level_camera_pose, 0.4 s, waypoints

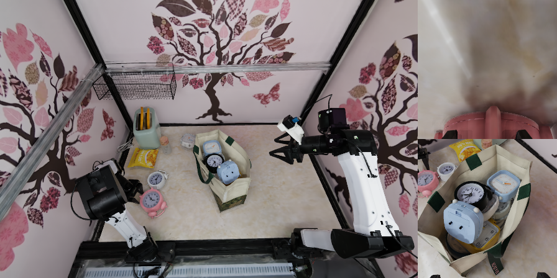R 239 512 388, -73 57 36, 49 7 87, 70. L -348 856 337, 33 94 -11, 26 2 97, 43. Camera 891, 0 77 64, 100 1 0
R560628347427557536549507587070 L413714334533594489526502597043

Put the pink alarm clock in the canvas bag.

L414717335533594490525501597042
